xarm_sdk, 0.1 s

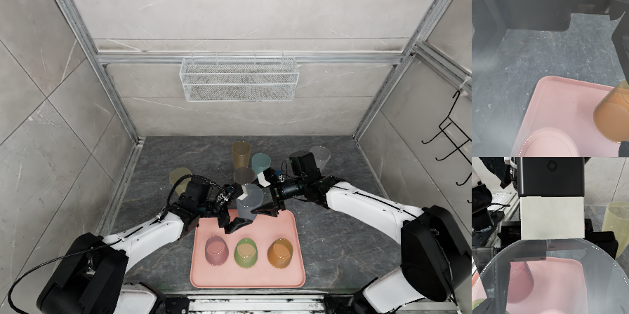R 275 10 210, -13 95 -29, 99 13 -2, 81. L 268 34 156, 19 -89 -41, -97 -22 4, 92. Camera -46 64 800, 64 0 -77, 0 -100 0
right.set_servo_cartesian([274.6, 9.6, 209.9, -175.6, -73.2, 93.3])
right.set_gripper_position(748)
left.set_servo_cartesian([267.7, 34.3, 156.0, 174.9, -65.9, -72.6])
left.set_gripper_position(846)

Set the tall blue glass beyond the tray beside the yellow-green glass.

right.set_servo_cartesian([274.3, 9.6, 210.0, -175.5, -73.3, 93.3])
right.set_gripper_position(364)
left.set_servo_cartesian([272.6, 30.5, 165.6, 178.7, -67.3, -76.1])
left.set_gripper_position(459)
